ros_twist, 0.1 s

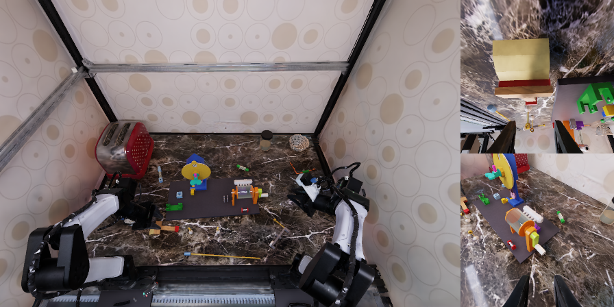R 241 -293 201, 56 68 -47, 77 -63 1, 25. L 189 228 70, 2 -51 -86, 100 -3 4, 41. Camera -127 -56 885, 64 -1 -77, -1 -100 0

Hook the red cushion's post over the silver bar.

right_twist: {linear: {x: 0.003, y: -0.001, z: 0.006}, angular: {x: 0.00, y: 0.00, z: 0.00}}
right_gripper: {position: 0.025}
left_twist: {linear: {x: 0.000, y: 0.000, z: 0.000}, angular: {x: 0.03, y: -0.03, z: -0.03}}
left_gripper: {position: 0.040}
